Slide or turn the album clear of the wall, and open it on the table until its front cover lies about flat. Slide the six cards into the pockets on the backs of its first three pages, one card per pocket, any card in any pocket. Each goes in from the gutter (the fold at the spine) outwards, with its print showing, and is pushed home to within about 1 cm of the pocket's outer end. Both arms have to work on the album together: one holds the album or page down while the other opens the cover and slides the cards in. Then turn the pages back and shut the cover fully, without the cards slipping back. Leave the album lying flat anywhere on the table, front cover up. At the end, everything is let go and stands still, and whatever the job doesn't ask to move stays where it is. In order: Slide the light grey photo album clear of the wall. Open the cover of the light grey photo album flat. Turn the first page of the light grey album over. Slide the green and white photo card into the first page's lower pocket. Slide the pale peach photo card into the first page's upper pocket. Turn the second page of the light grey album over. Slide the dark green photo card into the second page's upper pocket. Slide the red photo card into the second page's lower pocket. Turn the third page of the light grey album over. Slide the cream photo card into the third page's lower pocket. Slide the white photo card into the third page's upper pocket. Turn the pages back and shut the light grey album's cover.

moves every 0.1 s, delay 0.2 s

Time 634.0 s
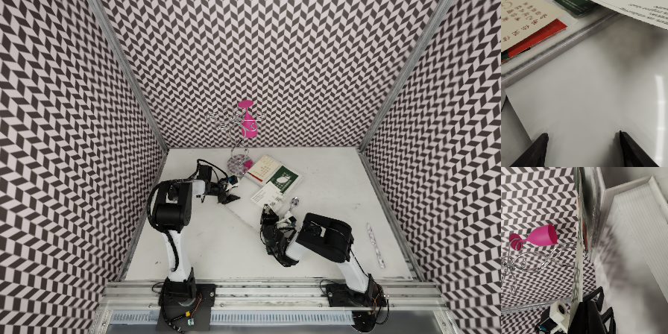C551 R515704358491508599491599491001 L483715382580556523522508403063

R497504503 L497513497497499505500
R497504504 L497514497497499505500
R496504503 L497513497497499505500
R496504502 L497514496497499505500
R496504502 L497514496497499505500
R496504502 L497513497497499505500
R496504502 L497513497497499505500
R496504502 L497513497497499505500
R495504501499497499500 L497513497497499505500
R495503501499496499500 L497514496497499505500
R494503502499496499500 L497513497497499505500
R492503503500497499500 L497513497497499505500
R492503502500497499500 L497514497497499505500
R492503502499497499500 L497513497497499505500
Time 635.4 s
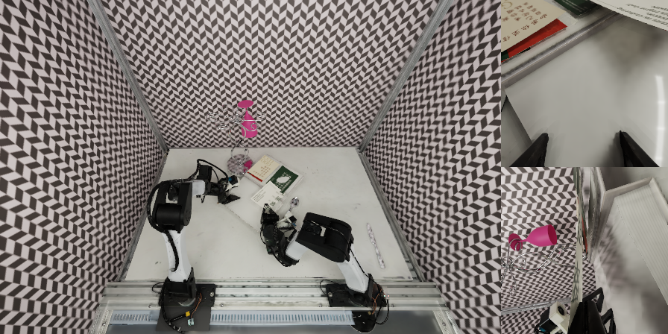C551 R515704359491508599491599491001 L483715382580556523522508403063

R493502501499496499500 L497513497497499505500
R493502501499496500500 L497513497497499505500
R493502501499496500500 L497514497497499505500
R493502501499496500500 L497514497497499505500
R493502500499496500500 L497513496497499505500
R493502500499496500500 L497513497497499505500
R493502500499496500500 L497513497497499505500
R493502500499496500500 L497514497497499505500
R493502500499496500500 L497513497497499505500
R493502500499496500500 L497514496497499505500
R493502500499496500500 L497513497497499505500
R492501499499496500500 L497513497497499505500
R490501498499496500500 L497513497497499505500
R489501496499496500500 L497514497497498505500
R488501495499496500500 L497514496497499505500
R490501497499497500500 L497514496497499505500
R493501499499497500500 L497513497497499505500
R495501500499497500500 L497513497497499505500
